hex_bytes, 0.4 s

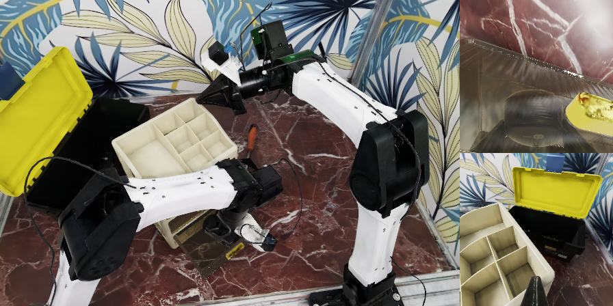R -60 477 508, -94 33 -9, -10 -2 99, 0. L -8 726 320, -12 99 12, -52 4 -85, 58. Camera 774, 0 80 60, 100 0 0

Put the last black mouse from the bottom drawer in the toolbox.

800800800800800800FFF7ED8055C77FC88D7F4CFC
